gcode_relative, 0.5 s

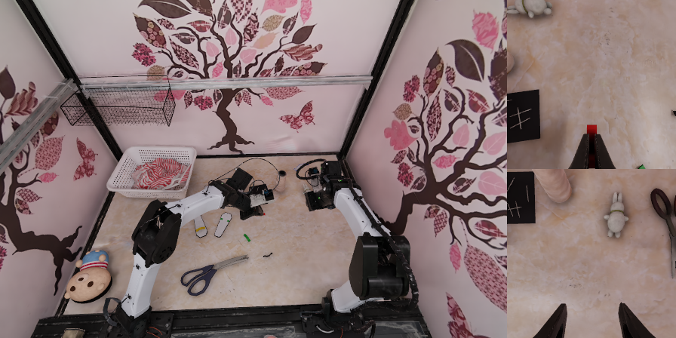R 356 -299 139, 41 8 -91, 19 -98 0, 52. L 353 -93 82, 4 -62 -78, -100 -5 -1, 8. Camera -128 -49 894, 66 -3 -75, -4 -100 0

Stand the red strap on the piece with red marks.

T1 G91 G1 X0.0 Y0.0 Z0.0 A0.0 B0.0 C0.0 S51.9
T2 G91 G1 X47.2 Y32.6 Z-2.2 A0.0 B-0.2 C2.3 S4.2
